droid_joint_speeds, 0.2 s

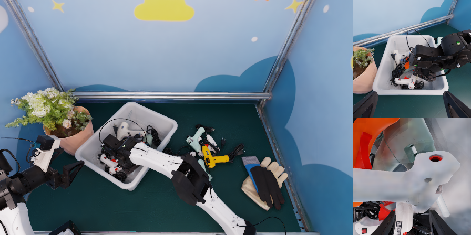R joints 60 141 128 -57 10 104, 309 158 59, 32 19 -93, -67 -65 -36, 48. L joints 38 43 67 -75 57 46, 188 275 324, 79 -45 -43, -50 -87 1, 91. Camera -136 -52 895, 65 -1 -76, 0 -100 1

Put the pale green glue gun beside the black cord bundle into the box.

[-0.08, -0.23, 0.30, -0.61, 0.07, -0.06, 0.48, 0.00, 0.00, 0.00, 0.00, 0.00, 0.00, 0.00]
